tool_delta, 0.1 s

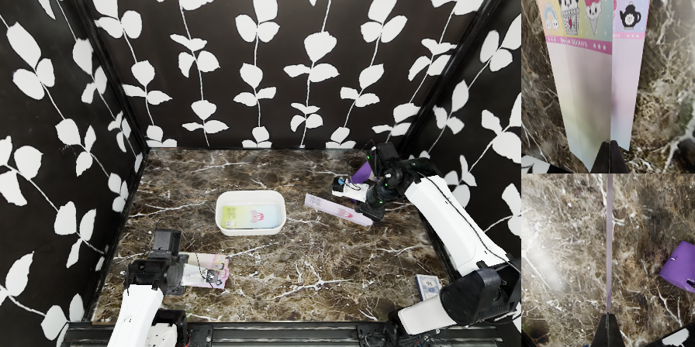R 300 666 417, -15 97 20, 40 -12 91, 0. L -215 786 270, 0 95 32, -6 32 -94, 3. Camera 878, 1 77 64, 100 -2 0

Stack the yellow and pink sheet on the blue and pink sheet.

R500500500 L502497523510502502497
